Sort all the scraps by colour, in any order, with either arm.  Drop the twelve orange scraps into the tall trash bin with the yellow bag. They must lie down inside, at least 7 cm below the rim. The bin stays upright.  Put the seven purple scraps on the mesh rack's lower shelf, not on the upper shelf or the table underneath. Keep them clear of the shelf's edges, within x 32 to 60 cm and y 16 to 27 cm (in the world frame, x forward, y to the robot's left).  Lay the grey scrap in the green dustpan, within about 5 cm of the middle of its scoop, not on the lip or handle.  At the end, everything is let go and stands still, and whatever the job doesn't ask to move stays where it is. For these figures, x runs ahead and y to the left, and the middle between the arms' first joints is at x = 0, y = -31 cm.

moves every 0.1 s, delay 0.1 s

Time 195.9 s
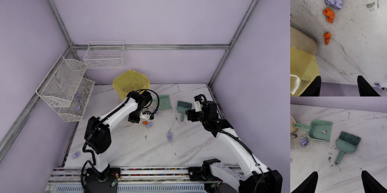C551 R577680369488566574598498518072 L484691361480597515485513402057

R499503504 L545519501492495489500
R499499503 L544519503492495488500
R500498502 L542518503492495489500
L532511501494496491500
L528509500494497492500
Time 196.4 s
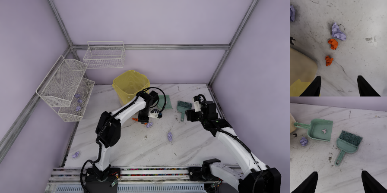C551 R577681370487566574598499519072 L499700364492599507492506401057

L524507498495498493500
L524507499495498493500
L522508499495498494500
L520507498495498495500
L517505498496499495500
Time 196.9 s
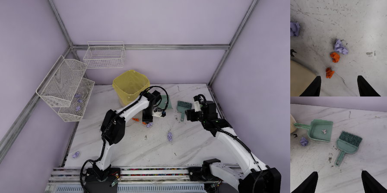C551 R577681370487566574598499519073 L506703366499600503495503400057

L516504497496499496500
L515503497496499496500
L515503498496499497500
L514504497496499497500
L510503496497500498500
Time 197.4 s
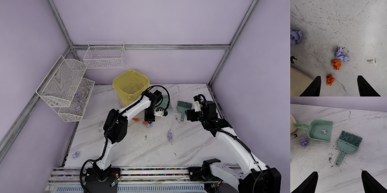C551 R577681370487566574598499519073 L510705367503600501496501400057

L507501494497500498500
L506500495
L505500495
L505500494
L504500494
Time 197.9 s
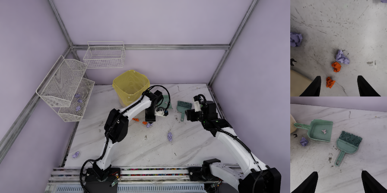C551 R577681370487566574598499519073 L511706367504600500497501400057

L504500495
L503500497
hold
hold
L498500499
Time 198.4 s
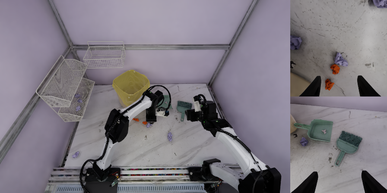C551 R577681370487566574598499519073 L513706366506600499497500400057

L498500499
hold
hold
hold
hold
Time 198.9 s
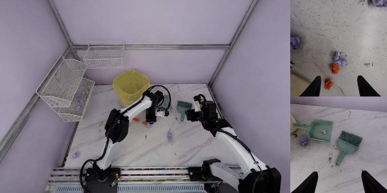C551 R577681370487566574598499519073 L512706366505600499497499400057

L499506499500508500512
L498512498500517500512
L498524497500522500506
L497533496500523500500
L498528498500518500500
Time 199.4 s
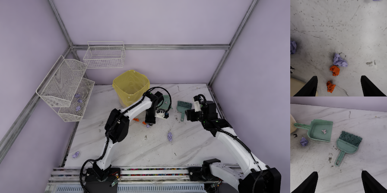C551 R577681370487566574598499519073 L512709365504600497484498401068

L501524501501512499500
L504521503502507498500
L502522501501504499500
L501522500501503499500
L501520500
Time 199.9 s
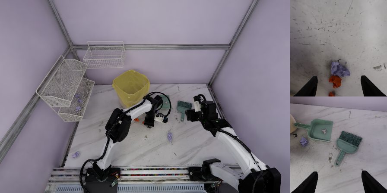C551 R577681370487566574598499519073 L512717365504600497473498404068

L501516499
L501514500
L501514499
L500516498
L500515497
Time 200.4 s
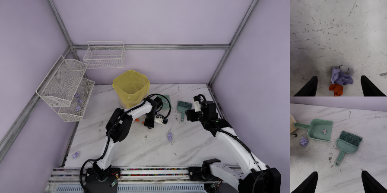C551 R577681370487566574598499519073 L512721365505600498473500404068

L499512497
L499509497
L499507497
L499506497
L498506496
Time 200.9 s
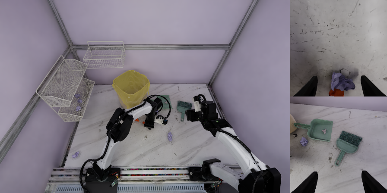C551 R577681370487566574598499519073 L513723365505600498473500404068

L499505497
L500503498
hold
hold
hold
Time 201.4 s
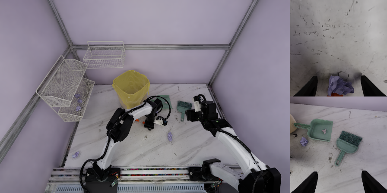C551 R577681370487566574598499519073 L512724364505600498471499404068

hold
L499500500499500501460
L499501500499500500460
L499501500499500500460
L499500499500500500477
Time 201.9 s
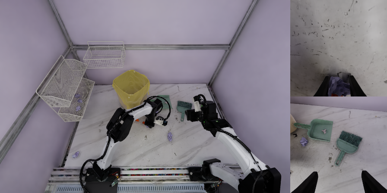C551 R577681370487566574598499519073 L512725364505600498471499404025

L499500499500499500486
L499500499500499500492
L490487499502499503492
L482475500504500506492
L473465499506500509490
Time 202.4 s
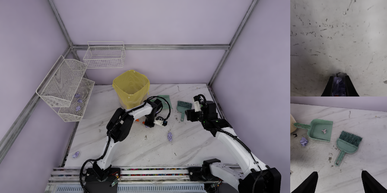C551 R577681370487566574598499519073 L512725364504600497471498404015

L466455500509500510490
L462450501510500510490
L459452500510500511490
L451453499511500514490
L441452498512499516490
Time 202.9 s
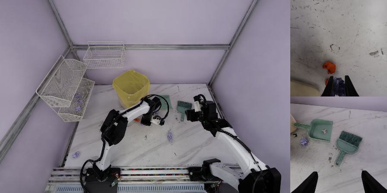C551 R577681370487566574598499519073 L503713362493600505470502405015

L433450498513499518490
L430447500514499519490
L429449500514499520490
L428452500513499521490
L432459500511499520490
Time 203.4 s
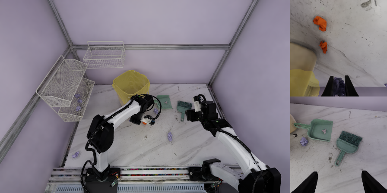C551 R577681370487566574598499519073 L482697360475595517469509405014

L438463500510499518490
L443466501509499517490
L446468501509499517490
L445468502509498517490
L445468502509498518490
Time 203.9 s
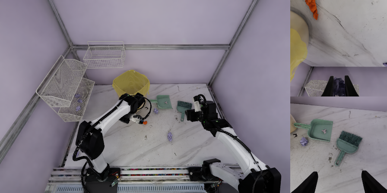C551 R577681370487566574598499519073 L463687360459588524469511406014

L445468502509498518490
L445467503508498519490
L445467503508497520490
L446467504508497520490
L448466505508497521490
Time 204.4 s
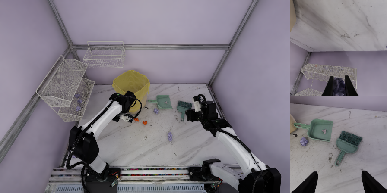C551 R577681370487566574598499519073 L446679360444578528470512405014

L449464506508497522490
L450462509509496524490
L451461511509495525490
L451461513509494525490
L451462515508492525490
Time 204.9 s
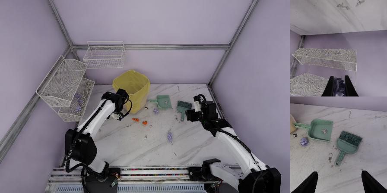C551 R577681370487566574598499519073 L429671363427562527472508404014

L450468517506490523490
L451473518505489522490
L451481519504489519490
L452485517504489517490
L453491516503489515490
